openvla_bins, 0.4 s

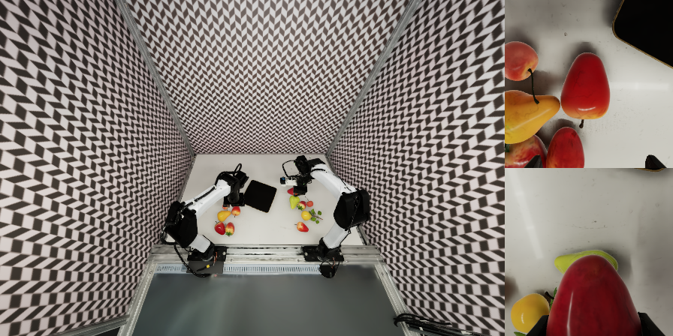R 258 139 845, -12 64 76, 17 -74 65, 52. L -96 213 806, 2 63 78, 100 -3 1, 67. Camera 882, -1 -63 -78

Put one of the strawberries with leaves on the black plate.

98 114 136 134 99 102 134 128 128 128 128 128 128 185
